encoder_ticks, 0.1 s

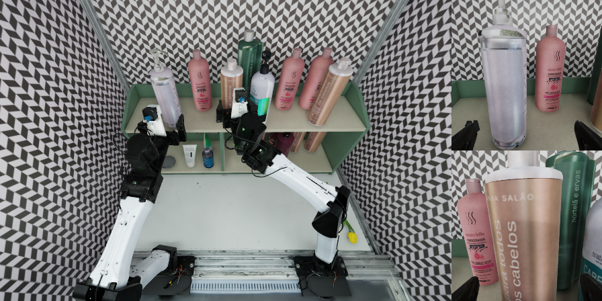R joints 50 109 115 7 42 -7, 436 43 496, 98 14 14, 14 -99 -2, 93. L joints -9 61 72 -4 -4 0, 361 264 492, 99 -8 12, -8 -100 1, 94. Camera -110 65 899, 63 1 -78, 0 -100 -1
2616,3290,3357,2129,2522,1963,93,1943,2739,2872,2004,2005,2052,94

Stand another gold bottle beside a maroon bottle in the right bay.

2589,3341,3424,2087,2479,1975,94,1943,2739,2872,2004,2005,2052,94
